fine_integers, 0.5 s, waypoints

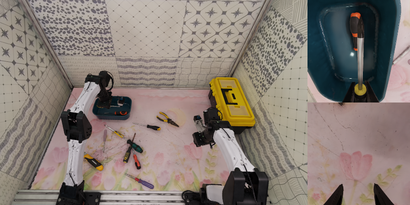R 258 -295 114, 23 6 -97, 26 -97 0, 50. L 490 233 104, 12 -2 -99, -99 8 -12, 16. Camera -119 -42 902, 63 -1 -78, 0 -100 1
25808,-29476,11368,-30661,-3998,-3644,4968,48959,23281,10416,-20842,22513,-1495,1635

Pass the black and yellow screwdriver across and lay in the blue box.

25677,-29517,11337,-30675,-3889,-3606,4984,48668,23916,2706,-21452,23022,95,19
